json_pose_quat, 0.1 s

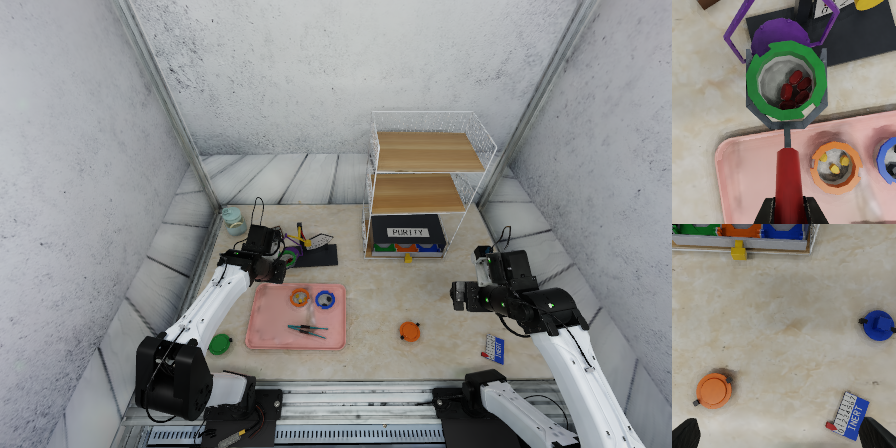R 202 -287 238, 55 0 -84, 0 -100 0, 93. L 320 240 152, 45 -9 -89, -18 -98 1, 14. Camera -135 56 890, 66 0 -75, -1 -100 0
{"right": {"position": [0.202, -0.287, 0.238], "rotation": [0.001, 0.959, -0.001, 0.285], "gripper": 0.093}, "left": {"position": [0.320, 0.240, 0.152], "rotation": [0.026, 0.968, -0.084, 0.236], "gripper": 0.014}}

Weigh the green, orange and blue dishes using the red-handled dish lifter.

{"right": {"rotation": [0.002, 0.959, -0.001, 0.284]}, "left": {"position": [0.328, 0.241, 0.153], "rotation": [0.027, 0.967, -0.084, 0.240], "gripper": 0.000}}
